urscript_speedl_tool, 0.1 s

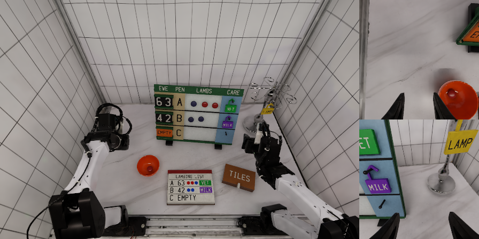R 343 696 481, 9 36 93, 99 1 -10, 69. L -272 710 457, 1 87 50, 100 0 -1, 38. Camera 885, 0 76 65, 100 1 0

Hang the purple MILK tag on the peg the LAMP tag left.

speedl(in_tool([-0.023, 0.038, -0.025, 0.03, -0.08, 0.04]), a=5) # right
rq_move(66) # right
speedl(in_tool([0.000, 0.000, 0.000, 0.00, 0.00, 0.00]), a=5) # left
rq_move(152) # left
